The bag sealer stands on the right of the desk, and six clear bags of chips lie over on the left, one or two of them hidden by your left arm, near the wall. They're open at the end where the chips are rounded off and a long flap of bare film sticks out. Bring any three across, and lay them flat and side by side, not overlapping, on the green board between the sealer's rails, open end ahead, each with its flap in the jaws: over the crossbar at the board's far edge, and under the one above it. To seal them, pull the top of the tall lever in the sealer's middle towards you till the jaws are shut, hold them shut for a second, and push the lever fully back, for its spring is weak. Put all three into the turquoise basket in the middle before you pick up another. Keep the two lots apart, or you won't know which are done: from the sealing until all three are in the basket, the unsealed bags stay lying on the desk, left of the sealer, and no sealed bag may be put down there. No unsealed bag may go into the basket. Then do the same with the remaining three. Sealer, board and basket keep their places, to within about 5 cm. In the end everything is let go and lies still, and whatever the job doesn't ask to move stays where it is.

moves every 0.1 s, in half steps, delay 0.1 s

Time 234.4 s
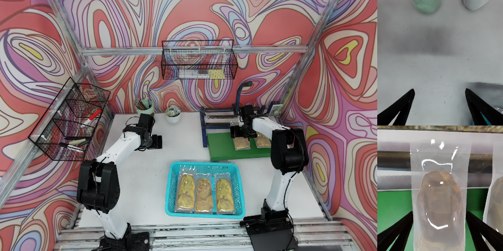C549 R570708408500592538600499503092 L446694382498591542600500506092

R503520485494500499500
R503520485494502499500
R501518485
R502512489
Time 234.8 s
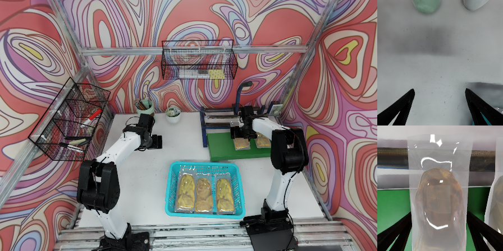C549 R570709407500593537600499503092 L446694382498591542600500506092

R501506496
hold
hold
hold
R500500500500500500460
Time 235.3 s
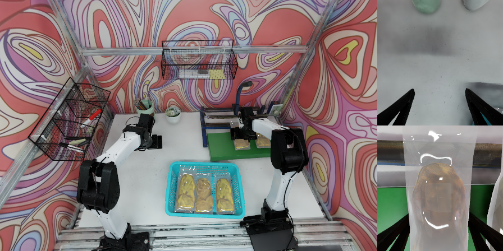C549 R571710406500593536600498503092 L446694382498591542600500506092

R500500500500500500460
R500500500500500500460
R500500498500500500460
R500500500500500500460
